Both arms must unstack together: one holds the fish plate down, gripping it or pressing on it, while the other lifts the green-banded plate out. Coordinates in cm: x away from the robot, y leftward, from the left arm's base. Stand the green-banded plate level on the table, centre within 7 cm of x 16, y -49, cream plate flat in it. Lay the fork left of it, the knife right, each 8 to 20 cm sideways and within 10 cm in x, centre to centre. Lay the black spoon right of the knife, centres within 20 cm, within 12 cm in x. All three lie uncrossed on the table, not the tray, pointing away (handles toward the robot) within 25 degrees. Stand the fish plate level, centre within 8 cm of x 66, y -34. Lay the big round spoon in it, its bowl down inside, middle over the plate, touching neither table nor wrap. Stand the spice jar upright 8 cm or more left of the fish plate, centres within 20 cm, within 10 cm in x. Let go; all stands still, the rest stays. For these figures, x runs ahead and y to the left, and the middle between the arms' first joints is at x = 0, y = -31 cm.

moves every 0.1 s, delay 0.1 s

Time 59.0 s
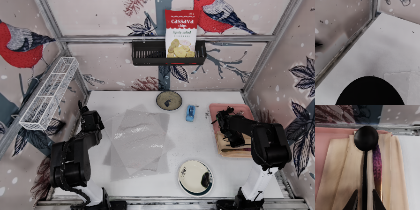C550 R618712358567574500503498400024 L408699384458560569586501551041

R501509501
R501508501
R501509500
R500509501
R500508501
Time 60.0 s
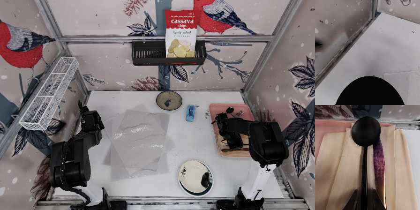C550 R618717358567574500502498400024 L408699384458560569586501551041

R500511501
R500500500
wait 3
R500500500
R500499500
R500499500500500500477
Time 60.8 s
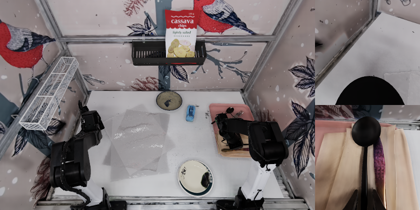C550 R619717358567574501503498400024 L408699384458560569586501551041

R500499500500500500477
R499500499499500501491
R499500498499500501492
R499500499499500501492
R499500499499500500492
R499495499
R499491499
R499481500
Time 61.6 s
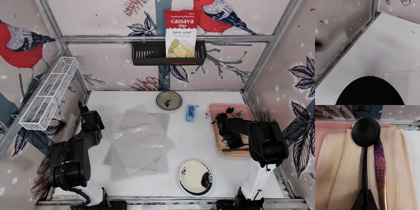C550 R619717358567574500502497400009 L408699384458560569586501551041

R499472502
R500462504
R501455506504499498492
R502463505504499497493
R503475504503499497492
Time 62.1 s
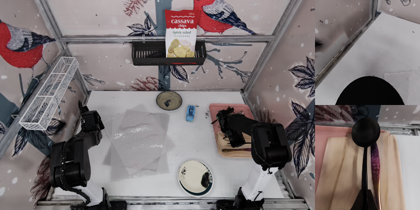C550 R618708358565576499502497400009 L408699384458560569586501551041

R503485502502500497493
R503488504503500497492
R503488506504500497493
R503488507504499497492
R503489507504499497493
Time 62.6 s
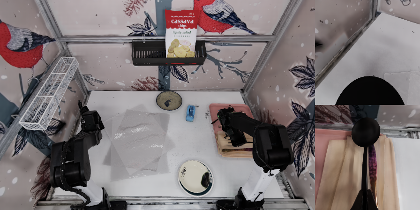C550 R618707357565576498502495400009 L408699384458560569586501551041

R503490506504499497493
R503493504503500497493
R503496503501500497493
R502498502
hold
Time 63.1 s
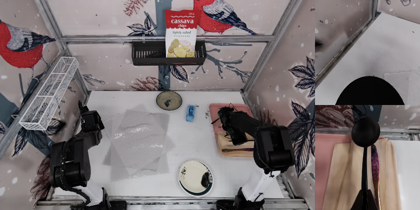C550 R618704359566575500502498400009 L408699384458560569586501551041

hold
R500502499
R500502499
R500502499
R499502499
R499502499
R500502499
R500502499
R500502499
R500502499
R500502500
R500502500
R499502500
hold
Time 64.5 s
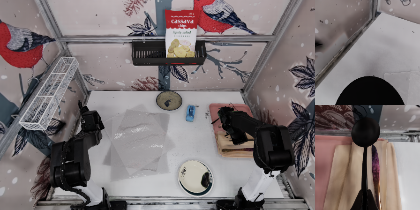C550 R619704359567574500502498400009 L408699384458560569586501551041

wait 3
R489498509500492501492 L512499509500504500490
R477495518500484501492 L523498518500507500490
R467493527500477502492 L533497526500510500490
R461490533501473503492 L538496530501512500490
R461489535502472503492 L537496529500511500490
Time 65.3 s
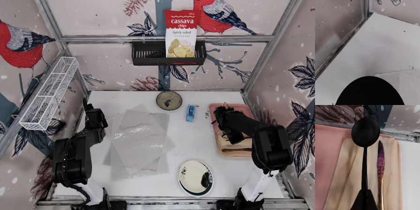C550 R611704363566574509519495402009 L417698390464559572590500544041

R462489535502472504492 L536498527499511500490
R460488536502471505492 L536498527499511500490
R458486537502471506492 L537498527499512501490
R457485538503470506492 L537499526499512501490
R455486538503470506492 L537500526498512501490
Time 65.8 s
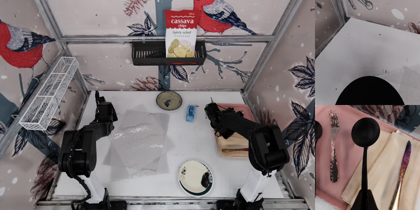C550 R599701374559576528550493414009 L430697402475558577595499532041

R455487537503470506492 L537500526498512501490
R453487538503470506492 L537499526498513501490
R452489539503470506492 L538499526498513502490
R451492539503469506492 L538500525498513502490
R450496539502469506492 L539500525498513502490
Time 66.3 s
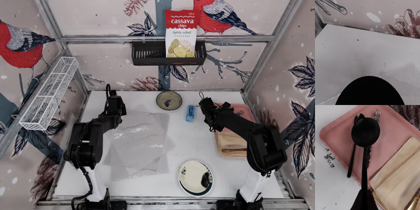C550 R585698385544578544576494435009 L444696414486558580598499518041

R450497538502470505492 L539501524498513502490
R448496539503470505492 L539501524498513502490
R447495539504470506492 L539501525498513502490
R447496539504470506492 L539501525498514502490
R447496539504471506492 L539501524498514501490
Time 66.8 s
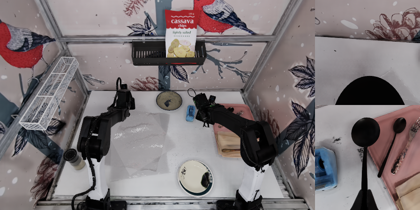C550 R571699396527581552592494462009 L459696425497558582600500504041

R446496538505471505492 L539501523498514501490
R445496537505471505492 L540502523498514502490
R444496537505470506492 L541502523498514502490
R444495537505470506492 L541503523497514502490
R445495537505470506492 L540508521497512502490
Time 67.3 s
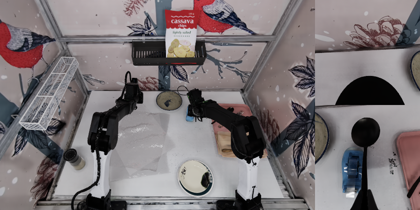C550 R556702408510582556599494491009 L473695437509557582599500490041

R444494535506470506492 L539512521497510502490
R443494534505470506492 L535521517497507502490
R443495532505470506492 L533527515496505502490
R443496531504470506492 L522532507496504502490
R447498526503471505492 L513530502497502502490
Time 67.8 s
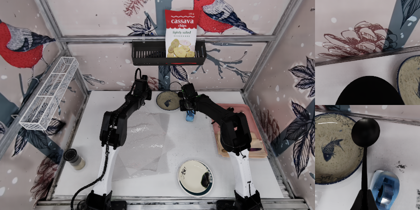C550 R541703421491581558598497520009 L486701446515558580598500482041

R457497517502476505492 L505521499
R464503510500480504492 L501513500
R469507506499483503492 L502510500
R472507507500486504492 L502510500
R476510503499489504492 L502510500
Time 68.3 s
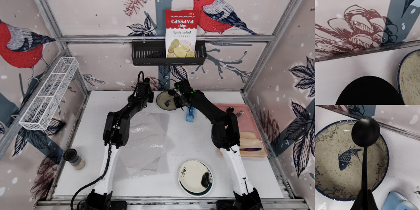C550 R533706427482582554593497537009 L487706446515559579598500481041

R480509500499491504492 L502511499
R482506501500493504492 L502511499
R482503502501493505492 L502509499
R482501503502494505492 L501509499
R481501504502494505492 L502508499
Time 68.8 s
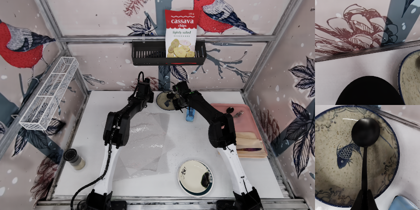C550 R533712426482585549592497539009 L487707446515559579598500481041

R482501504503494506492 L501507498
R481500505503494506492 L501506499
R482499504503494506492 L501503499
R482499504503494506492
R482499504503495506492 L502498500
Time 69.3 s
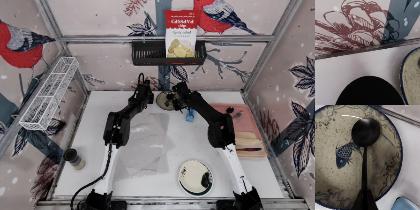C550 R532713426482586548592497539009 L487709446515559579598500481041

R482499504503495506492 L501498500
R482499504503495506492
R484498504503495505492
R488497503503496504492
R493496503503498503492
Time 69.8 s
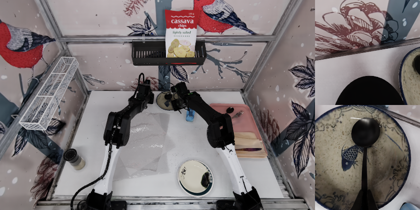C550 R529713426477584549590500543009 L487709446515559579598501481041

R497497503
R501498501
R503499499
R503499499
R503497499
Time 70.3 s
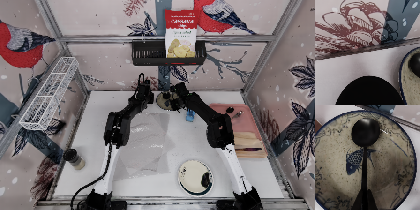C550 R527713428475583551590501544009 L487709446515559579598501481041

R503497498
R503497498
R503497498
R503497498
R503497498
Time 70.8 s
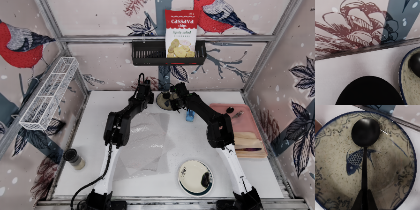C550 R527713428475582551590501544009 L487709446515559579598501481041

R503497498
R502498498
R502497499
R501497499
R501498500
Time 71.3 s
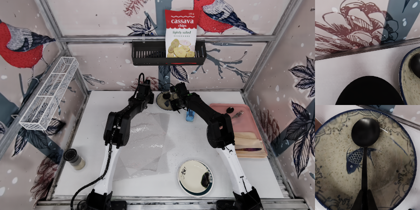C550 R527714427475583550590501544009 L487709446515559579598501481041

R501498501
R500498501
R500498501
R500498501 L500501500
R500498501 L500502500
R500498501500500500514 L500502500500500500522
R499498501500500500514 L500502500500500500522
R500498502500500500512 L500502500500500500521
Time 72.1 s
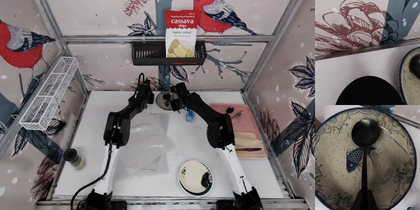C550 R528714426476584548590501544021 L487708446515559580598501481061

R498496504 L500504499
R498496505 L499504498
R498499503 L499505498
R499503501 L499505498
R501493497 L498500490
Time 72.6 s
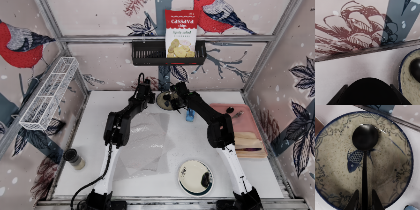C550 R528712427475583549590501544021 L487708446515558580598501481062

R503483494 L496495483
R507473490 L495488477
R509463486500502500500 L496471479
R517464479499508502500 L497458482506500498500
R525472474498513502500 L497457483506500498500
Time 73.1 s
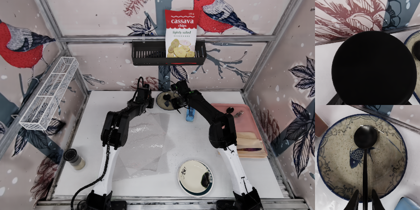C550 R529704423475583549590501543021 L485710437515563576598501481062

R533487471495520503500 L493462479505500498500
R535495474496524504500 L489469476504500499500
R538499477496527504500 L484473473
R540500478496528504500 L479472474
R540497479497529504500 L477470474503500499500
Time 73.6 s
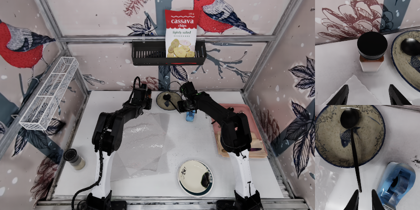C550 R541702410486588546598506520021 L481702426515562577598501480062

R540496477498529505500 L473470475503500499500
R540497475497529504500 L473471474503501498500
R540498475497529504500 L475473473503502498500
R540498475497529504500 L485481481502502499500
R541501472495529503500 L494486491502502499500
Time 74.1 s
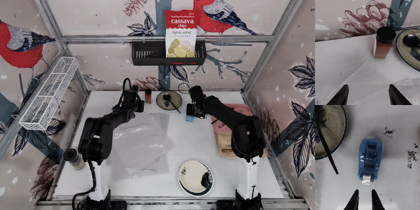C550 R555701400496590544599511488021 L470693416513560579599501483062

R541502470494529503500 L501492497502502499500
R542503468494529503500 L502497497
R542505465493528502500 L501497497
R543505464492528502500 L501496498
R542505465492528502500 L501495498
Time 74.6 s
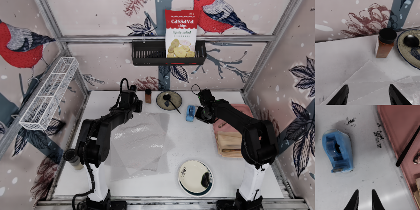C550 R569701390505592539589514456021 L470693416514560579598501482062

R542506463492528502500 L501494499
R542507461492528502500 L501495499
R542507460491528501500 L500497500
R541506461491528501500
R541506461491528501500
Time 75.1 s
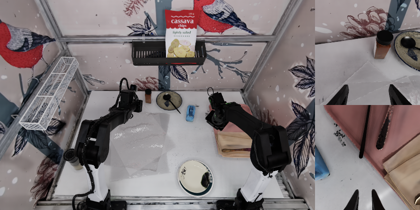C550 R583701380511595529569514429021 L470691416515559580598501481062

R541507459490527501500
R540507457490527502500
R539507457490527502500
R537508456489526503500
R535508456489526503500
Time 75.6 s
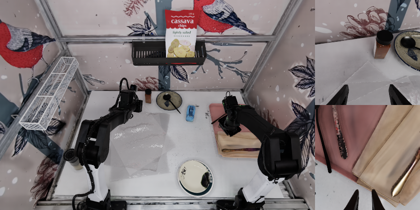C550 R599701369516597519542511410021 L470691416515559580598501481062

R533508456489525504500
R521508464491518503500
R517508466491516503500
R515509468491515503500
R516510468491515504500
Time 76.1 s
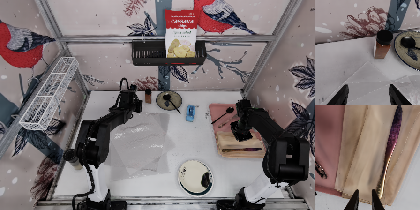C550 R609702360516598510519507402021 L470691416515559580598501481062

R513509472492512503500
R506513476493508502500
R500515480494505502500
R499517482494504502500
R500516486496503501500
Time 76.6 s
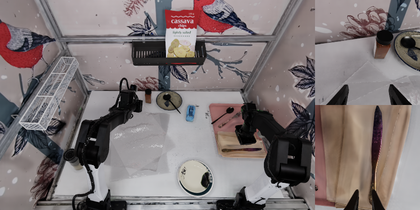C550 R613705355514599504509503400021 L470691416515559580598501481062

R501516488496503501500
R501517488496503501500
R502517488496503501500
R502517487495503501500
R501515487495503501500
